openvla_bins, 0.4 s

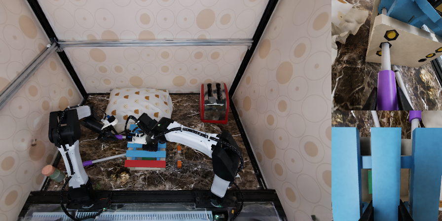R -98 174 786, -35 44 82, 1 -88 48, 32. L -284 155 891, 84 50 22, -6 48 -88, 26. Camera 866, 0 -64 -76

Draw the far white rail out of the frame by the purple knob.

124 128 127 129 122 129 74 151 134 122 107 135 119 113
